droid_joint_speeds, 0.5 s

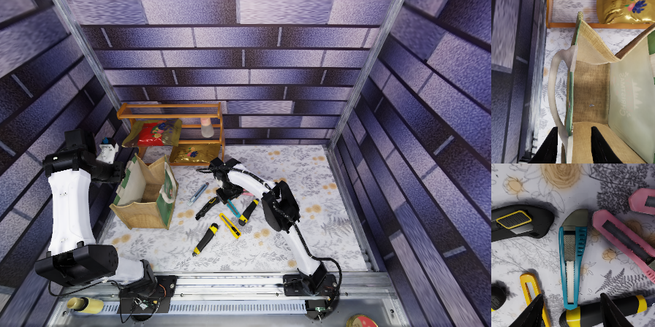R joints 43 131 115 -71 0 6, 334 10 64, 4 4 -100, 59 -81 -1, 56. L joints 19 82 101 -79 4 15, 300 400 300, 49 10 -87, 8 -99 -8, 32. Camera -136 -59 880, 64 0 -76, -1 -100 0

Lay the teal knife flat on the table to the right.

[0.04, 0.06, -0.04, 0.08, 0.00, 0.03, 0.40, 0.00, 0.00, 0.00, 0.00, 0.00, 0.00, 0.66]
